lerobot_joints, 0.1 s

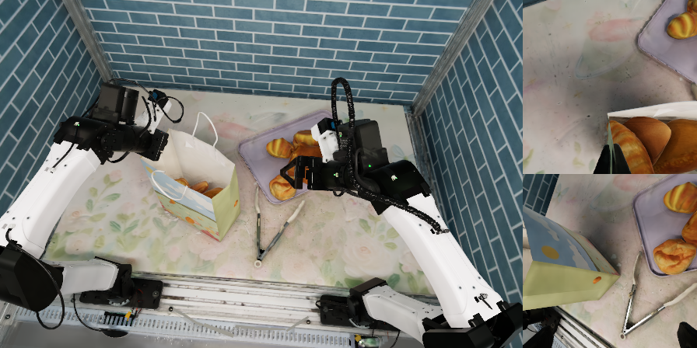R joints 27 63 70 -53 -20 23, 236 -117 279, 41 60 -69, 34 -80 -50, 91. L joints -11 72 73 -53 7 8, 317 221 248, 57 -23 -79, -38 -93 0, 4. Camera -154 -47 884, 53 2 -85, 8 -100 2
{"right_j1.pos": 27.3, "right_j2.pos": 62.8, "right_j3.pos": 69.9, "right_j4.pos": -53.2, "right_j5.pos": -19.9, "right_j6.pos": 22.6, "right_grip.pos": 97, "left_j1.pos": -10.8, "left_j2.pos": 71.6, "left_j3.pos": 72.6, "left_j4.pos": -52.9, "left_j5.pos": 7.1, "left_j6.pos": 8.5, "left_grip.pos": 4}

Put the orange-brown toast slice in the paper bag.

{"right_j1.pos": 18.1, "right_j2.pos": 63.8, "right_j3.pos": 67.0, "right_j4.pos": -53.0, "right_j5.pos": -28.2, "right_j6.pos": 14.8, "right_grip.pos": 98, "left_j1.pos": -10.8, "left_j2.pos": 71.6, "left_j3.pos": 72.6, "left_j4.pos": -52.9, "left_j5.pos": 7.1, "left_j6.pos": 8.5, "left_grip.pos": 0}
